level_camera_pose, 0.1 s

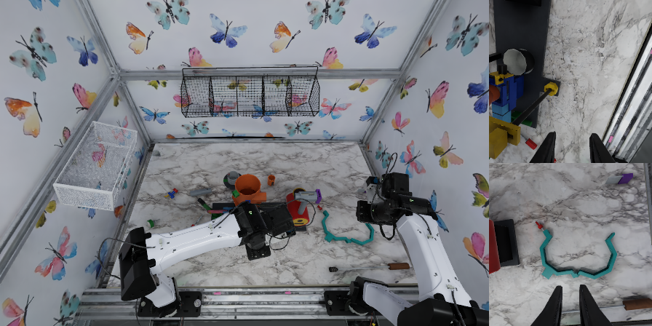R 399 714 355, 0 92 40, 99 6 -13, 21. L 37 716 255, 10 98 19, 21 17 -96, 35. Camera 881, 0 77 63, 100 0 0
R600679339500592540599506487021 L509679314510598519521517404035

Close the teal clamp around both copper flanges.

R600673340498588547600503498021 L518682315512597522528518406035
